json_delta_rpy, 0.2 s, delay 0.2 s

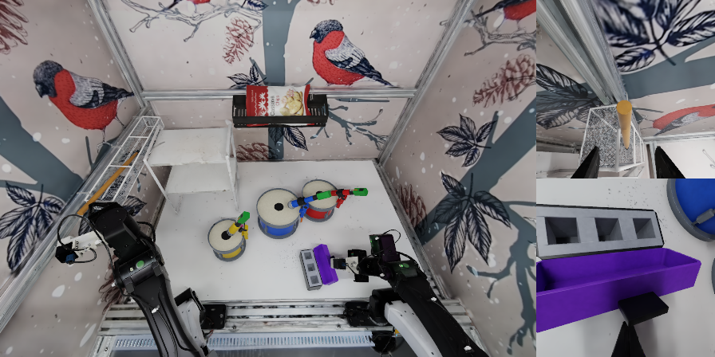R 150 -204 74, 33 56 -76, 93 -9 35, 0. L 189 510 384, 55 83 -8, 22 -5 98, 44. Camera -124 59 879, 65 -1 -76, -1 -100 0

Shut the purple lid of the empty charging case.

{"right": {"position": {"x": -1.6, "y": 11.2, "z": 16.8}, "rotation": {"roll": -4.2, "pitch": -0.5, "yaw": 0.1}}, "left": {"position": {"x": 7.5, "y": 14.2, "z": -1.2}, "rotation": {"roll": 0.2, "pitch": 0.1, "yaw": -0.1}, "grip": 0.46}}
